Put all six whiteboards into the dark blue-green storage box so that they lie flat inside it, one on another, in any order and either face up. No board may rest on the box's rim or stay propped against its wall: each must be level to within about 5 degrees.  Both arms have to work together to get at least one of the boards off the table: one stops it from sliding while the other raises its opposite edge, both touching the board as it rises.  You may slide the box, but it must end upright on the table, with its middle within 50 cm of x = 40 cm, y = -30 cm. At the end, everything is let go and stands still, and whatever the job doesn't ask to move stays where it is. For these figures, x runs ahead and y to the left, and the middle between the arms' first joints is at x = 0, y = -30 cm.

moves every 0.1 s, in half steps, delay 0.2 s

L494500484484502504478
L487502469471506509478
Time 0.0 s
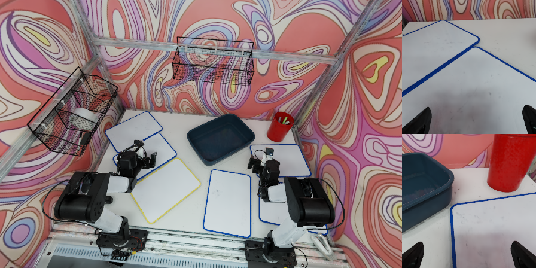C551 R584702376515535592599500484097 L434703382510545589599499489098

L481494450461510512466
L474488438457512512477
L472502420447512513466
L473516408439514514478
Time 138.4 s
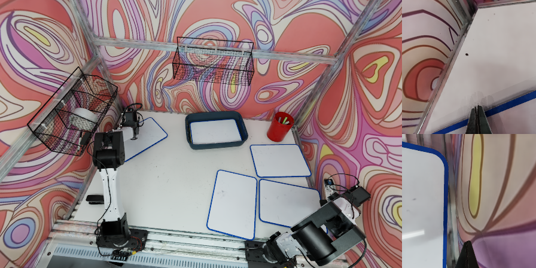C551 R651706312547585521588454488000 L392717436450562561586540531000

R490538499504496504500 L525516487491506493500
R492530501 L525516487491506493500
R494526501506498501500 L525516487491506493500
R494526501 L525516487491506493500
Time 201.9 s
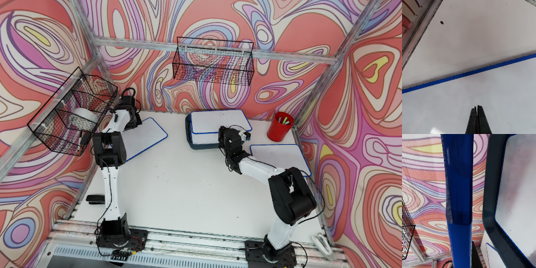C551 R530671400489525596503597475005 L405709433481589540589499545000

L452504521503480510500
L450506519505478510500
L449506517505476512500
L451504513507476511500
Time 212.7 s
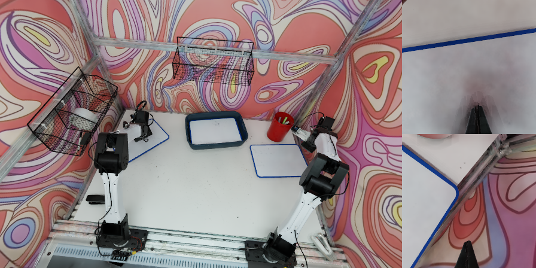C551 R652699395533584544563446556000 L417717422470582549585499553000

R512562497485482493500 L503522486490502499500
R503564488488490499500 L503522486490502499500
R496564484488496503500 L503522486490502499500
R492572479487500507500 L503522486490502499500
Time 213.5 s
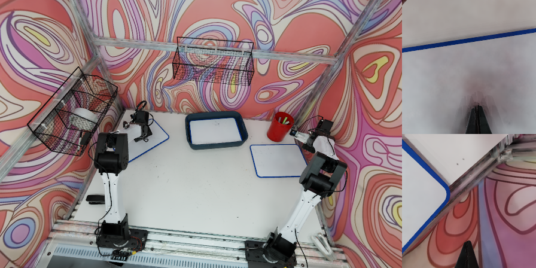C551 R656704399536580548548440564000 L417717422470582549585499553000

R487578471483502512500 L503522486490502499500
R487572469485502512500 L503522486490502499500
R487566469485502512500 L503522486490502499500
R487562469485502512500 L503522486490502499500
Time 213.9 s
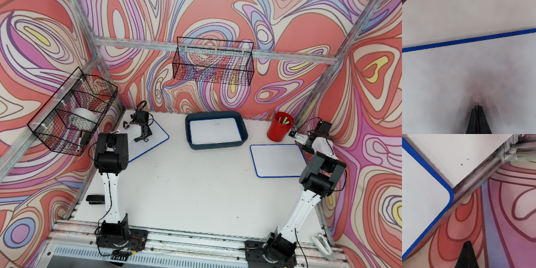C551 R656707399536580547548440565000 L417717422470582549585499553000

R489556471485502512500 L503522486490502499500
R487556471485502512500 L503522486490502499500
R487558469483502512500 L503522486490502499500
R487554471485502512500 L503522486490502499500
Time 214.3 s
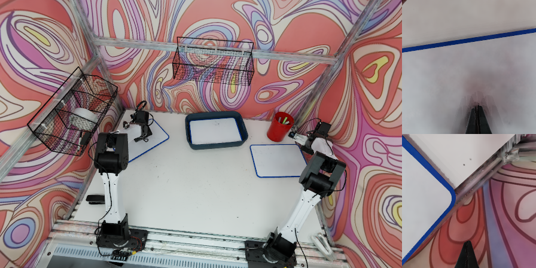C551 R656708399536580547548440565000 L417717422470582549585499553000

R490542477487502509500 L503522486490502499500
R492524485493500507500 L503522486492502499500
R495504494 L503522486490502499500
R498496500 L503522486490502499500
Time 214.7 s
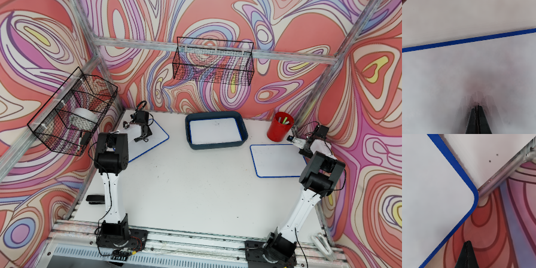C551 R655715396533584542550446568000 L417717422470582549585499553000

R498494502 L503522486490502499500
R498494502 L503522486490502499500
R498494502 L503522486490502499500
R498494502 L503522486492502499500
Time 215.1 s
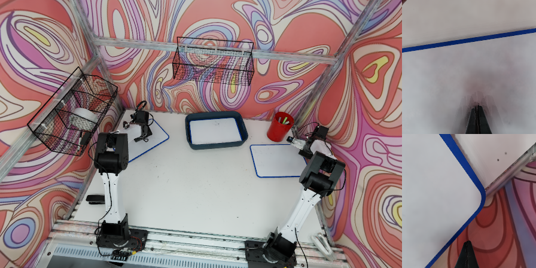C551 R655716395532585541551448569000 L417717422470582549585499553000

R500494502 L503522486490502499500
R500492502 L503522486490502499500
R500492502 L503522486490502499500
R502492502 L503522486490502499500
R502500502 L498502482492492503500
R502506504 L494482479493482507500
R502510504 L472464465493472511500
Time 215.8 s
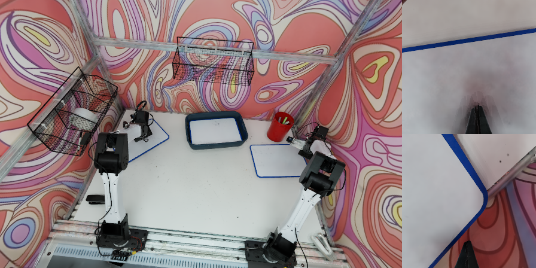C551 R655716395532586541551448569000 L417717422470582549585499553000

R502512504 L449446457497468514500
R503510506 L442442466501470514500
R503510506 L425434470508468517500
R503510506 L405426478516466520500
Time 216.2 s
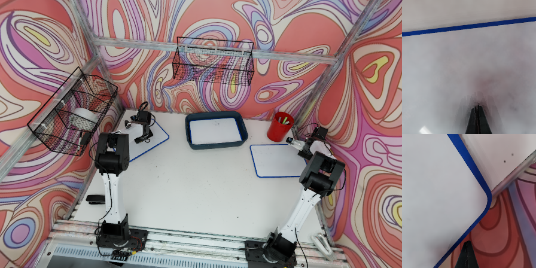C551 R654717395531586541551448569000 L417717416466585540581504559000

R503512506 L398424484520466522500
R502512504 L383422494525464524500
R502510504 L378422504529462525500
R502510504 L387420512531466525500
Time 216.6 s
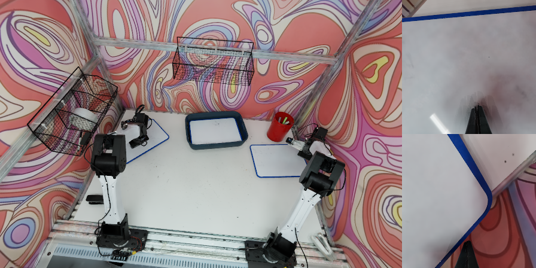C551 R654718395532585542551448568000 L410717406458586530574513566000

R492512503500496500500 L381422518533466527500
R484510504500490500500 L376424523533466527500
R482510502498488500500 L391426531535470527500
R472504505498484500500 L385430538535468529500
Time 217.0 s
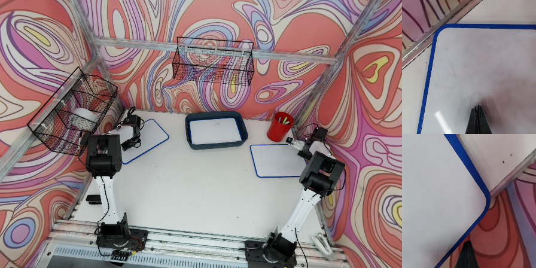C551 R654718395532585542550447568000 L398717402450583523564518575000

R458502504498478500500 L384436546535468529500
R462500500498480500500 L403440550535474527500
R444498500496476502500 L403440558535472529500
R424500500494472505500 L406440562535472529500
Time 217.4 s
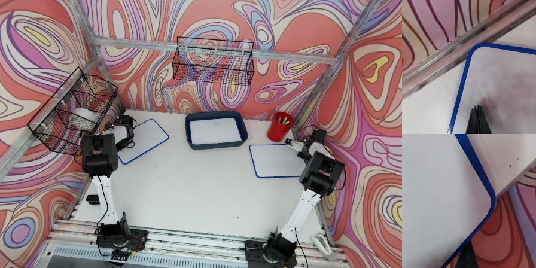C551 R654719396532584545547445569000 L386717399443580517554521581000

R408504501494472505500 L406444564533470529500
R398508502494474505500 L405448556531468529500
R398510500494478505500 L414448545529468529500
R385512500493478509500 L424450540527470527500
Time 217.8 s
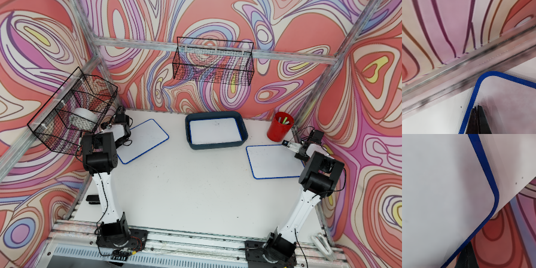C551 R649719395530583547542444572000 L378717403437576515546521587000

R369516495491476511500 L429452535525470526500
R372520489489478511500 L429454535525470526500
R397520476489484509500 L437458531525474524500
R419520472491488509500 L444462526522480522500
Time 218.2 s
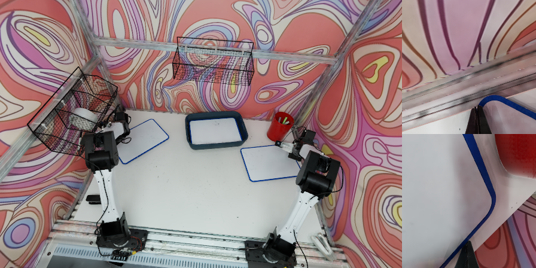C551 R636718396527582551534442574000 L373717406431572509534522591000

R431520471489492509500 L452464521522486518500
R443520476489492509500 L454464523522488518500
R445520477489492507500 L456466523520490516500
R447520475489492507500 L456468523520490516500
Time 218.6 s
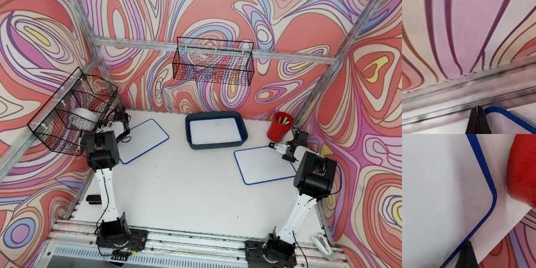C551 R630718395525581552533442575000 L371717407429570507531521593000

R445520473487492507500 L456470523520490516500
R445520473487492507500 L456472523520490516500
R451520475487494507500 L456472523520490516500
R451518473487494507500 L456474523520490516500
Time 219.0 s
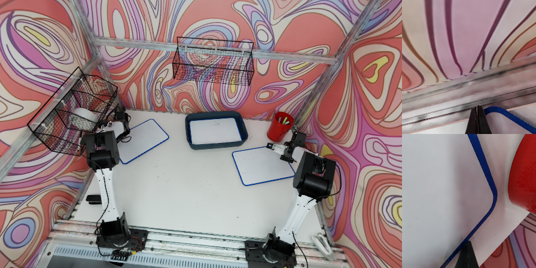C551 R627718394525581553532441575000 L371717407429570507530521593000

R453518473487494507500 L456478523520490516500
R453518473487494507500 L458478522520490514500
R459518474487494507500 L458478522520490514500
R463518476487494507500 L460478522520490514500
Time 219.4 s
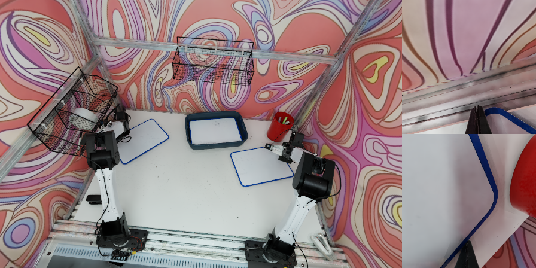C551 R624718393524581553531442575000 L371717407428569507530521593000

R466518477487494507500 L460478522520490514500
R466518477487494507500 L460478522520490514500
R466518477487494507500 L462476524521492512500
R466518477487494507500 L468474525521494510500
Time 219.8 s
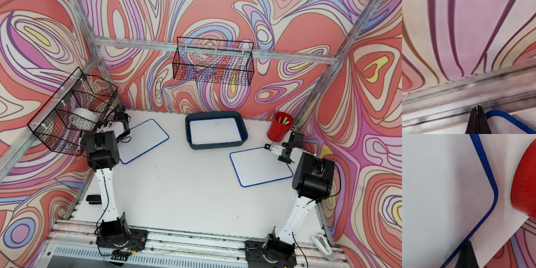C551 R624718393524581553531442575000 L370717406427568506528522593000

R470518479487496507500 L477472527519496510500
R478516482488496505500 L487470526515498509500
R486516485490498505500 L492474519511498507500
R493514487492498503500 L495478515509498505500
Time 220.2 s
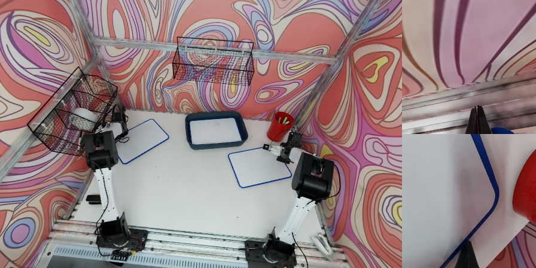C551 R621718392522582552531443577000 L366717408425566508526518595000

R495514488492500503500 L497482510506500503500
R495514488494500503500 L499486506
R495514490494500503500 L500490504
R495514490494500503500 L502492502
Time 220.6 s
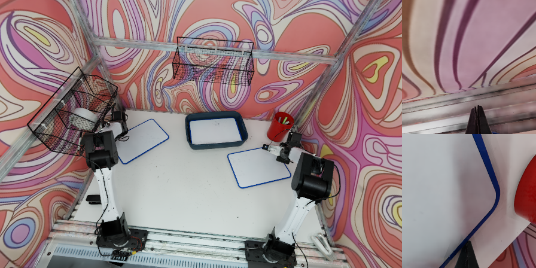C551 R620718392522583552531444577000 L366716409424564510525515596000

R497512490494500503500 L502492500
R497512490 L502492500
R497512490 L502492500
R497512490 L502494500
R497512490 L502494500
R497512490 L502494500
R497512490 L500494500
R497512490 L500494500
R497512490 L500494500
R497512490 L502494500
R487512487 L500502502
R476512486494498503500 L498508504
R464514482494496503500 L495516507
R454514481496494500500 L495524509
R444512480496492500500 L495530509
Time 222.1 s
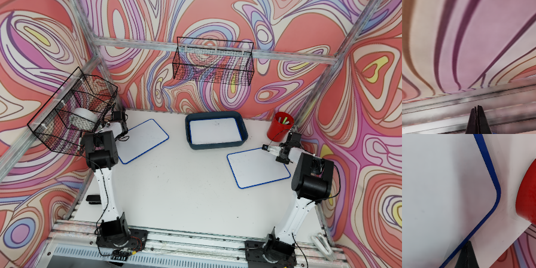C551 R619718391521583551531445578000 L366715409424564510525515596000

R436512480498492500500 L495536509
R432512481498492502500 L495536507
R432512483500492502500 L496538504
R432512483500492502500 L508540501
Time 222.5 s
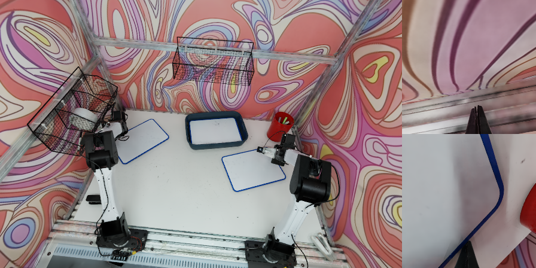C551 R610718388519584551527446580000 L365715410424564511525513596000

R430512485500492502500 L518540498
R430510485500492502500 L536540496
R428512485500490502500 L548540493
R430510483500490502500 L557538488494498499500
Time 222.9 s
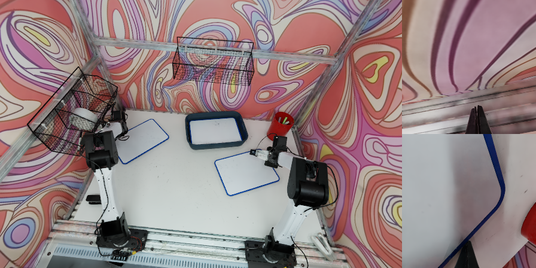C551 R600718385517584551523446581000 L366715411424564512525513596000

R430510485500490504500 L556536482492496499500
R430510485500490504500 L544534477492494501500
R428510485500490504500 L532530475492494501500
R426510483500490504500 L520516476492494501500
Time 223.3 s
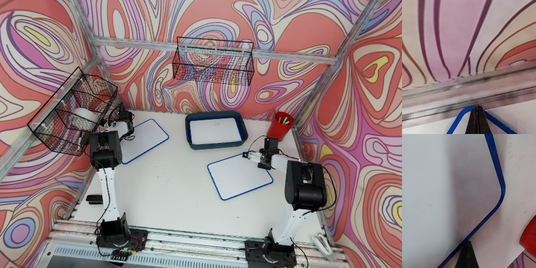C551 R590718382515584552519446582000 L374715412424564513527512596000

R426510483500490504500 L516504476492496501500
R426510483501488506500 L521484474494496501500
R426508483501488506500 L533466472
R432508487501490506500 L552458475494512499500
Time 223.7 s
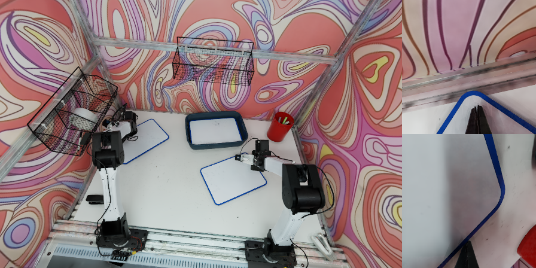C551 R579719380513584553514446583000 L378716410424564511526514596000

R436508488501490506500 L564462477488526497500
R451508493501492506500 L574472480483534496500
R461508494501494506500 L581480490481538494500
R470506497501494506500 L580488494483536492500
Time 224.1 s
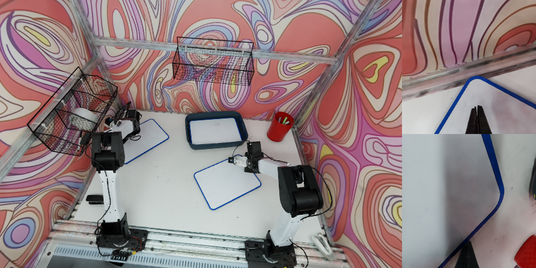C551 R570719377511584553510446583000 L385708407425564515532516593000

R477490490494484505527 L584490493481536492500
R482474486488474503527 L586488491481536490500
R488466479484468502519 L579490490481534490500
R490460459482464498528 L581492486479536490500
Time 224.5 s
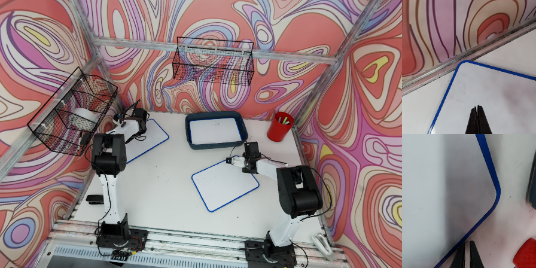C551 R567717377509584553508446584016 L398703407429566524548520585000

R491444451488464497528 L581492484479536492500
R493436446492466497516 L579496482477534492500
R491432451498466496528 L585496481477536492500
R486422465506466497527 L587496483477536490500
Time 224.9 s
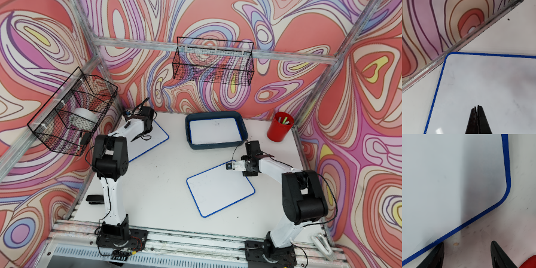C551 R564716365501593538493463592053 L410698407436570532562524574000

R483424474512466497515 L583492485479534490500
R481430472512466497510 L585486487481536490500
R481436472514464497509 L587480489483536490500
R481438476514466499505 L585480487485534489500
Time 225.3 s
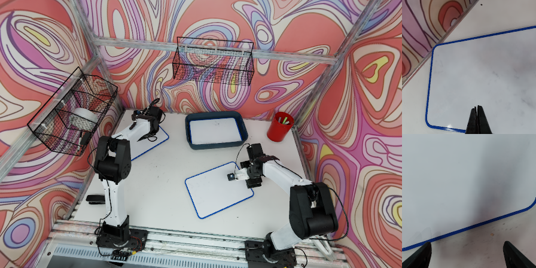C551 R562711350496597524477476594082 L422696405443574535575529560000

R479444476514466499500 L589482487485536489500
R477450474514466499500 L591486483483536490500
R477456474516468498500 L587488483483534490500
R480470484514466499500 L591488481483536490500
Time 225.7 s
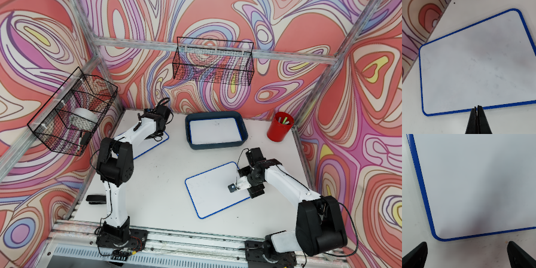C551 R558707337493599514461484591089 L435692404452578540585530544000

R481484496514466501500 L592490478483536490500
R483492512514468501500 L586494479483534492500
R487502529520478502500 L590496477483536492500
R489508549527486505500 L592500477481536490500
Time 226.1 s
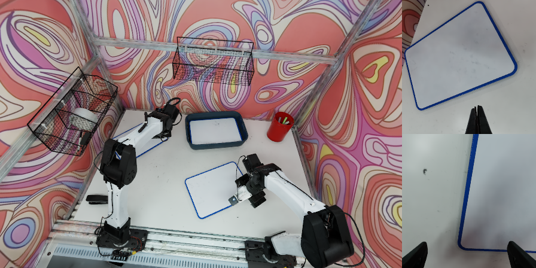C551 R556707325493600504446493584089 L448690402461582542592530527000

R490510561531494505500 L586508475481534492500
R489510571533496507500 L590514473479536492500
R488508580537498506500 L591524471477536492500
R486506580537498508500 L586530471477534494500
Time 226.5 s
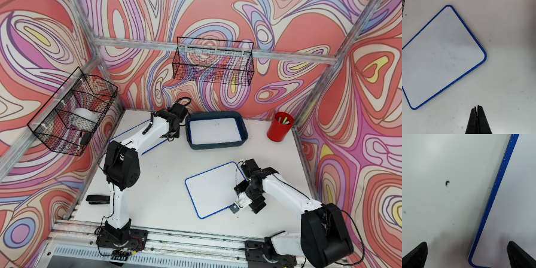C551 R556712320494600498440498580089 L463685398473585545596527508000

R486496582537500506500 L589538469475536494500
R486486582537500506500 L591548467474538497500
R486480582537500506500 L587550467474536497500
R488478580535500506500 L589552465474536497500
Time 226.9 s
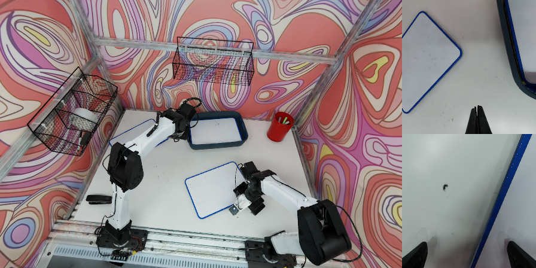C551 R556716320493600498440498580089 L474683395482588544597524492000

R490478577535500506500 L591552463475536494500
R490478575535500506500 L585552463476534496500
R489478571533500505500 L586556459476536496500
R490478563529500505500 L588558459476538496500
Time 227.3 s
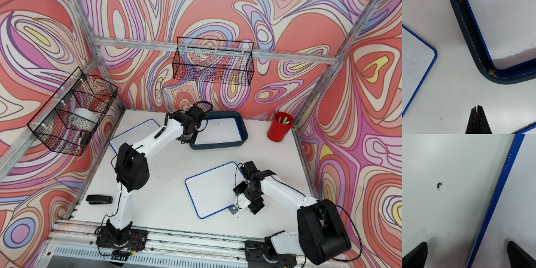C551 R556716321493600500439496579089 L487685390491591540594521474000

R494480555524500504500 L582560459476536496500
R496484541518500502500 L584562457475536494500
R499490526512500501500 L586566453475538494500
R499496512506502501500 L580566456476536496500
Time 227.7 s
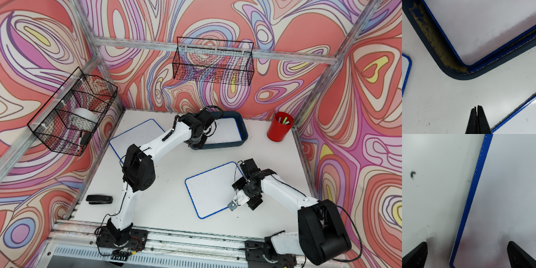C551 R554714327491599509439487578089 L499688385499594535588517456000

R500498504 L582570453476538496500
L579576452475538494500
L571576450476536496500
R502502496 L566580453475538494500
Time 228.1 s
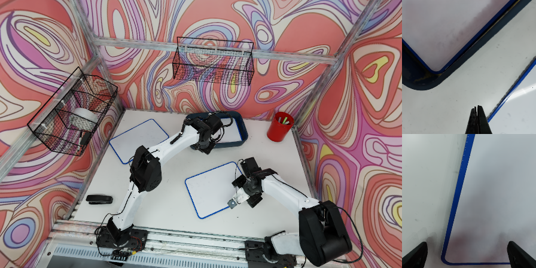C551 R554713330490599513439484578089 L510693379506596528580512441000

R502502496 L560580462477538494500
R500502496 L551574469479536494500
R500502496 L538574478483526494500
R500502496 L529572485487516495500
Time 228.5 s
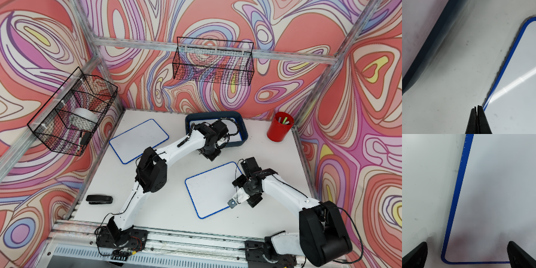C551 R554713330490599513439483578089 L517700373511597519569507427000

R500502496 L521570490489510495500
R500502496 L515570486488506499500
L513568487488504499500
L513566489490504499500
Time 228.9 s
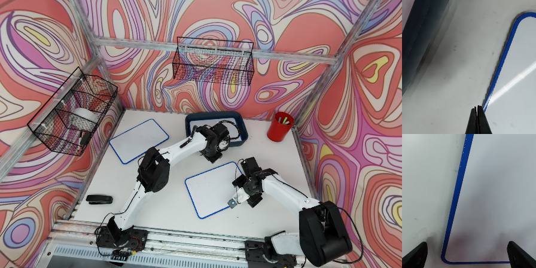C551 R554713330490599513439483578089 L520705373514598517563504423000

L511570487488504499500
L509570485488504501500
L511566485488504499500
L509562485488504501500
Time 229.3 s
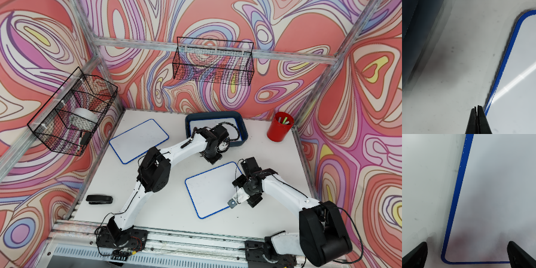C551 R554713330490599513439483578089 L520707373515597517563504423000

L509558485488504501500
L509554485488504501500
L507554485488504501500
L506554483488502501500
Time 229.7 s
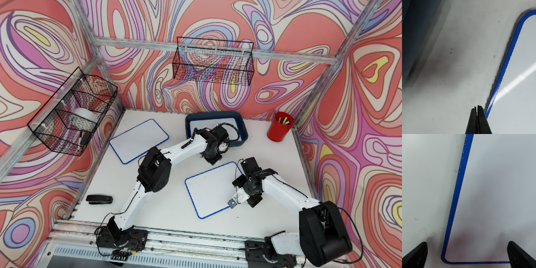C551 R554713330490599513439483578089 L520708373515597518563504422000

L506554483486502501500
L504548483488502503500
L503532488492502501500
L503508494
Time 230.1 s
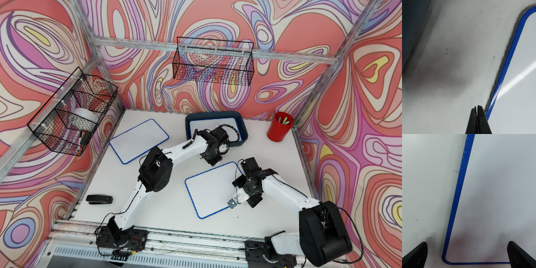C551 R554713330490599513440484578089 L521712372515598515562502422000

L504494500
L504488504
L502488504
L500490502
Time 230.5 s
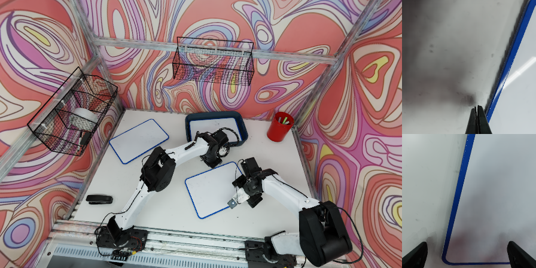C551 R554713330490599513440484578089 L521716371514598511562500421000

L500490502
L500490502
L500490502
L500490502
L500490502
R494480499500506500500 L494460499502516500500
R488462497500514500500 L485432495502530500500
R469444491500520498500 L481432494500534500500
R449432489502524498500 L481438494502534496500
R457446488502522496500 L481458496502524496500
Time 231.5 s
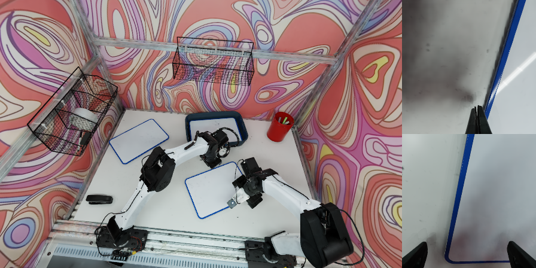C551 R553711329490599513442484580089 L520714370514599510556500417000

R456462482500526496500 L476478496498520498500
R452472479497528494500 L471492493496520502500
R452476485499524494500 L473498493496518502500
R459498494502528496500 L479514494496512502500
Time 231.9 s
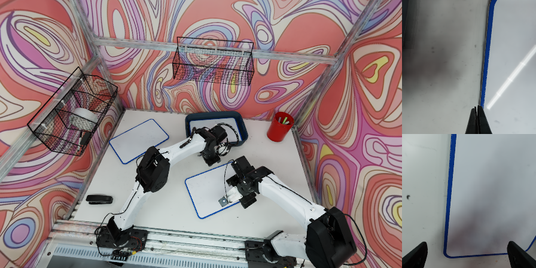C551 R544704326490598514448483584089 L519707369518598510544501410000

R472522499501530494500 L486526497498506500500
R482528502501526494500 L492524501
R491534507502518496500 L494524505
R499534510504512496500 L499516508
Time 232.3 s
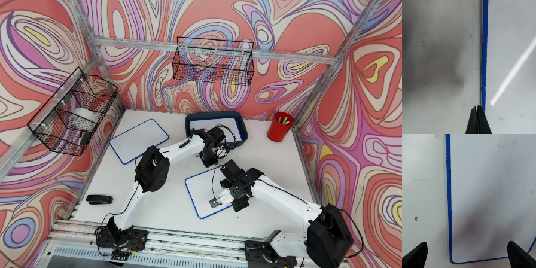C551 R536703322493599514458485589089 L517712367515599506538500408000

R499536512504506496500 L499516508
R499532512504502496500 L497514506
R497526512 L497508506
R497524512 L497504506
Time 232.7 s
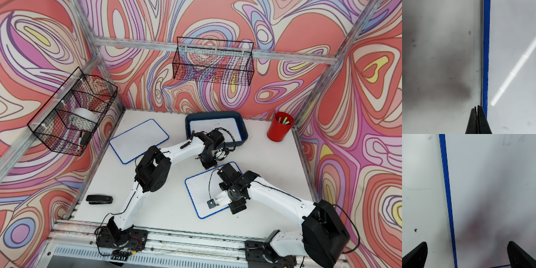C551 R537708322494599513462485591089 L517714368516598507538501407000

R497524512 L497502506
R499526510 L494502505
R499524510 L492502503
R499516510 L492502503
